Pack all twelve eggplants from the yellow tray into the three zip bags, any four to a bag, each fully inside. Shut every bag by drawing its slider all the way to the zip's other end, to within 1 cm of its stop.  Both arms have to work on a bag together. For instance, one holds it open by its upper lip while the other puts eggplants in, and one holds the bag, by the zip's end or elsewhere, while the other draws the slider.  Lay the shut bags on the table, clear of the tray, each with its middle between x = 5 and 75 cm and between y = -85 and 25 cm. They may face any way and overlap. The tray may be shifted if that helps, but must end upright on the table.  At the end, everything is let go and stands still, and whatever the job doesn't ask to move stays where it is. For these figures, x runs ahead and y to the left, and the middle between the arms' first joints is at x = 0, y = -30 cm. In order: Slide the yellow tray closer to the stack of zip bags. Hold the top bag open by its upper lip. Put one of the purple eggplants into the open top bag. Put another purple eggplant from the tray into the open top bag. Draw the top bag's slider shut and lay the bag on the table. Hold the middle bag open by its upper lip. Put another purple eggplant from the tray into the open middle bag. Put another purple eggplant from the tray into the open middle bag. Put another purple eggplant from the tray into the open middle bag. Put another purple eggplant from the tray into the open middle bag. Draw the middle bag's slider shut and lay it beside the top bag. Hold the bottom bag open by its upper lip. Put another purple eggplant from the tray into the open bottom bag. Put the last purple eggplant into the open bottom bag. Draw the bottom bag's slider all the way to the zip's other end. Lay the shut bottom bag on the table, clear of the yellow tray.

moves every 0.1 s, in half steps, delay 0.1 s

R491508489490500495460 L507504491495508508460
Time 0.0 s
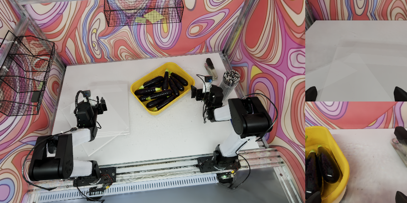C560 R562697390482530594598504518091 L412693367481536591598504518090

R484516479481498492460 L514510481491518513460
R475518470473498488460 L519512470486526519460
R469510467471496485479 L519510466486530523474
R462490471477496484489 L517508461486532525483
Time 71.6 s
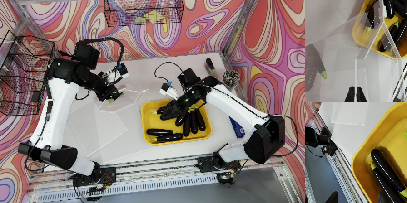C560 R510670328430568479544565562050 L459643343542588523551498414001

R556572485524458502500
R538552483516466503500
R532546483514466503500
R529546485512470501500
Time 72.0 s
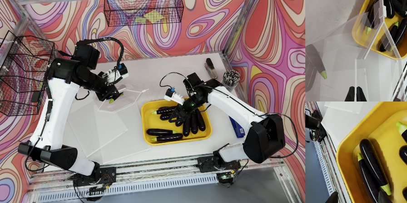C560 R517678327433570477533557576050 L459643343542588523551498414001

R534552483510472499500
R526544482504478498500
R523538484502480498500
R521536484502484496500
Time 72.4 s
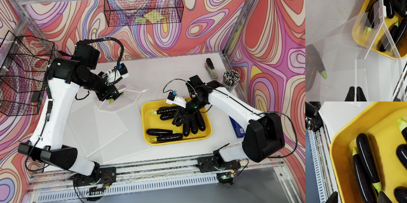C560 R520682327434571475523551583050 L459643343542588523551498414001

R523538484500486496500
R521538484498486496500
R521534486498488496500
R519534486499488494500
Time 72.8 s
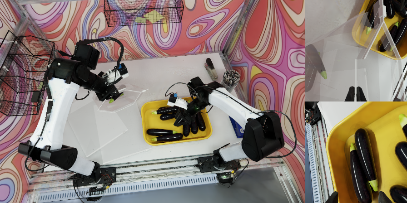C560 R523685327435571474518548586050 L459643343542588523551498414001

R520534484499488494500
R517530485496490496500
R515526485494492495500
R511522487494494495500
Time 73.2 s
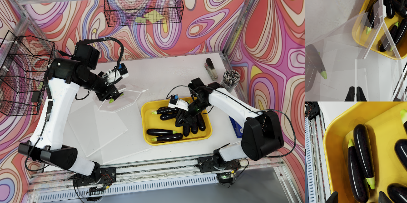C560 R524687327436572474515545588050 L459643343542588523551498414001

R509520485492496495500
R509520485492496495500
R509520485492496495500
R507516487492498495500
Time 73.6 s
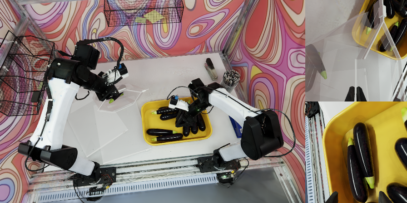C560 R525688326437572473514545588050 L459643343542588523551498414001

R507508491494498495500
R505504494
R502500496
hold
